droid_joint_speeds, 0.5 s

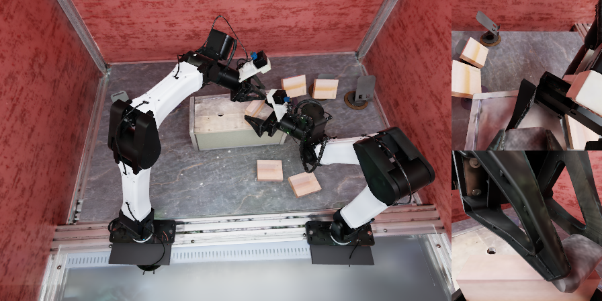R joints 25 95 33 58 -30 -1, 353 -48 182, 57 82 -8, 82 -57 0, 86. L joints -30 116 105 -40 49 39, 373 -58 238, -1 -87 -50, -100 -1 4, 35. Camera -138 35 845, 46 2 -89, 1 -100 -1

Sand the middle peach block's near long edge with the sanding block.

[0.00, 0.00, 0.00, 0.00, 0.00, 0.00, 0.52, 0.00, 0.01, 0.01, -0.02, 0.01, 0.01, 1.00]
